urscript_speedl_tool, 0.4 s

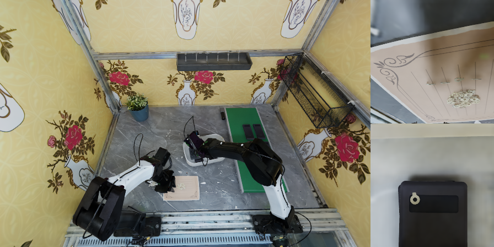R 55 842 482, -8 87 48, 98 -1 19, 47. L -74 822 274, 40 91 -11, 26 1 97, 19. Camera 871, -1 77 64, 100 2 0

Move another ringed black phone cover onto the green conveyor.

speedl(in_tool([0.042, 0.003, -0.142, 0.00, -0.01, 0.00]), a=5) # right
rq_move(246) # right
speedl(in_tool([-0.020, 0.035, -0.024, 0.00, -0.13, 0.00]), a=5) # left
rq_move(199) # left
